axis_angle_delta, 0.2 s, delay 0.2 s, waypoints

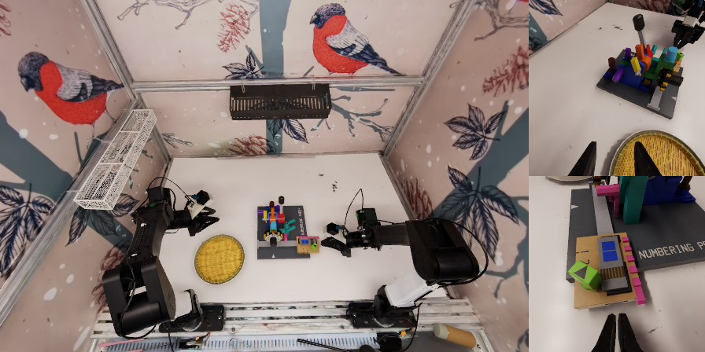R 241 -164 30, 15 80 -58, 98 -19 0, 2. L 284 242 184, 38 -77 -52, -90 -44 0, 32. Camera -119 63 883, 64 0 -77, -2 -100 -1

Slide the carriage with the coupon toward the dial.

right position: 0.0 0.5 0.5; rotation: 0.97 0.19 0.12 2.4; gripper: 0.1
left position: 0.0 0.0 0.0; rotation: 0.67 -0.70 0.26 0.2; gripper: 3.2
